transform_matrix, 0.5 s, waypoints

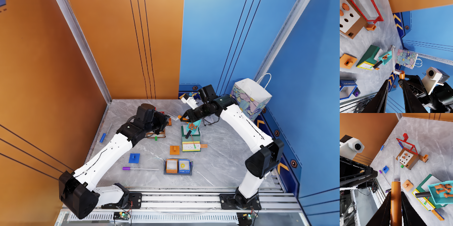R 338 -14 281, 14 70 -70, 63 -60 -49, 18. L 325 74 293, 63 -57 -52, 43 -29 85, 28. Camera -124 54 879, 64 1 -76, 1 -100 0
right matrix: 0.762 0.634 0.136 0.338 0.375 -0.602 0.705 -0.014 0.528 -0.486 -0.696 0.281; gripper: 0.018
left matrix: 0.641 0.433 0.634 0.325 0.765 -0.293 -0.574 0.074 -0.063 0.853 -0.519 0.293; gripper: 0.028

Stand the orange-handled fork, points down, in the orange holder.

right matrix: 0.742 0.655 0.142 0.341 0.367 -0.574 0.732 -0.008 0.561 -0.491 -0.666 0.289; gripper: 0.000
left matrix: 0.634 0.425 0.647 0.330 0.771 -0.284 -0.570 0.073 -0.058 0.860 -0.507 0.291; gripper: 0.027
